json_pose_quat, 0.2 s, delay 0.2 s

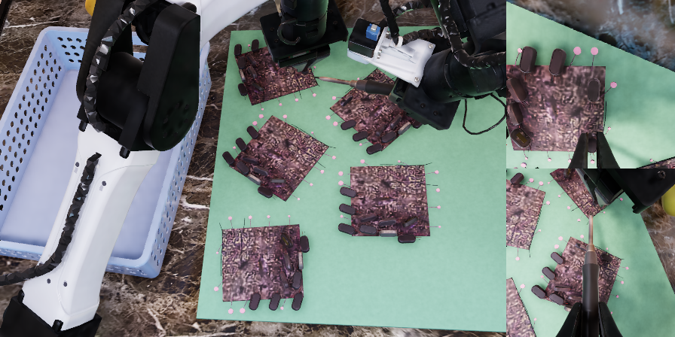R 354 -75 77, 40 43 -81, 89 -38 24, 15. L 440 55 31, 15 7 -99, 35 -94 -1, 9. Camera -121 -3 736, 48 14 -87, 7 -99 -12
{"right": {"position": [0.354, -0.075, 0.077], "rotation": [0.060, -0.773, -0.553, -0.303], "gripper": 0.015}, "left": {"position": [0.440, 0.055, 0.031], "rotation": [0.021, -0.981, -0.177, -0.078], "gripper": 0.009}}

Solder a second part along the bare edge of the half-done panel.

{"right": {"position": [0.357, -0.073, 0.072], "gripper": 0.000}, "left": {"position": [0.446, 0.054, 0.019], "rotation": [0.017, -0.981, -0.175, -0.081], "gripper": 0.005}}
